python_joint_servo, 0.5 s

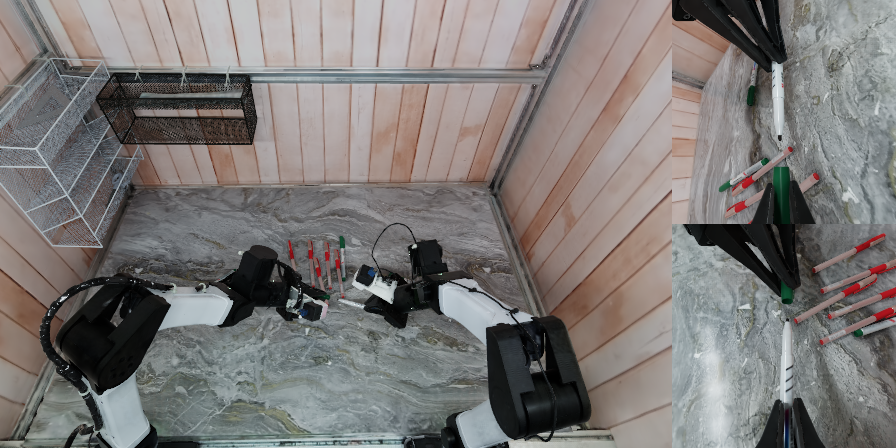R joints 10 86 46 -26 -38 -53, 287 -147 81, 21 67 -72, 95 -32 -2, 9. L joints -35 107 52 19 34 75, 321 -34 74, 23 -84 -50, -68 23 -69, 11. Camera -129 -61 878, 64 -1 -77, -2 -100 0
right.servo_j([0.172, 1.496, 0.795, -0.452, -0.659, -0.929])
right.gripper.move(0.009)
left.servo_j([-0.606, 1.866, 0.900, 0.326, 0.589, 1.317])
left.gripper.move(0.011)

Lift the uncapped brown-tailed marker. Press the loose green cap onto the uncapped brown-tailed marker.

right.servo_j([0.172, 1.496, 0.793, -0.452, -0.656, -0.929])
right.gripper.move(0.000)
left.servo_j([-0.647, 1.873, 0.897, 0.367, 0.548, 1.272])
left.gripper.move(0.000)
